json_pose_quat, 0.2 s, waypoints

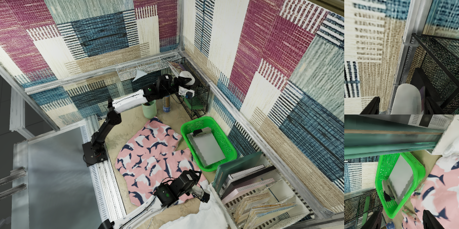R 441 -215 233, 79 18 -59, -53 -29 -80, 52. L 638 240 403, 98 10 -16, -14 -18 -97, 55. Camera 199 -425 1152, 27 54 -80, 90 -44 0
{"right": {"position": [0.441, -0.215, 0.233], "rotation": [0.329, -0.741, 0.497, -0.310], "gripper": 0.052}, "left": {"position": [0.638, 0.240, 0.403], "rotation": [0.442, -0.606, 0.462, -0.473], "gripper": 0.055}}

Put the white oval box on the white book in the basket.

{"right": {"rotation": [0.328, -0.741, 0.497, -0.310], "gripper": 0.053}, "left": {"position": [0.645, 0.239, 0.390], "rotation": [0.435, -0.610, 0.472, -0.466], "gripper": 0.056}}
